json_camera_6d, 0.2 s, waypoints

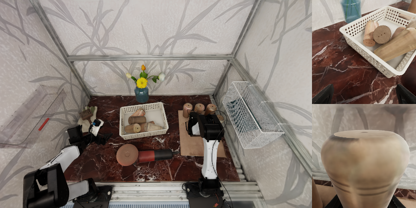R 428 147 941, 99 -7 10, 11 76 -64, 59. L -325 174 840, 53 -23 81, 80 45 -40, 95. Camera 878, -1 -65 -76
{"right": {"position": [0.428, 0.147, 0.941], "rotation": [0.031, -0.651, -0.758, 0.113, 0.756, -0.645], "gripper": 0.059}, "left": {"position": [-0.325, 0.174, 0.840], "rotation": [0.270, -0.864, -0.425, 0.803, 0.446, -0.395], "gripper": 0.095}}

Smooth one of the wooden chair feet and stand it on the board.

{"right": {"position": [0.428, 0.154, 0.952], "rotation": [0.032, -0.666, -0.745, 0.118, 0.743, -0.659], "gripper": 0.019}, "left": {"position": [-0.325, 0.175, 0.840], "rotation": [0.270, -0.864, -0.425, 0.803, 0.446, -0.395], "gripper": 0.095}}
